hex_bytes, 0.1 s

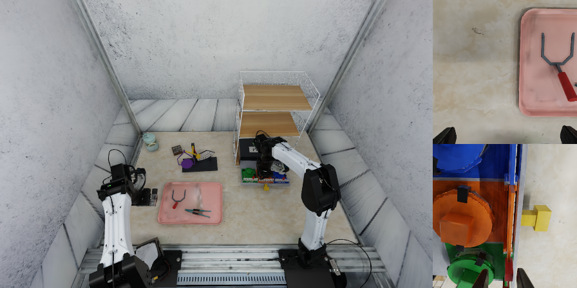R 224 797 486, -2 100 3, -3 3 -100, 26. L -310 734 331, 1 95 31, 100 -1 1, 93. Camera 890, 0 75 66, 100 0 0

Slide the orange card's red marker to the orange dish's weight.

7FE80480A7F4805804B74800800800800800800000
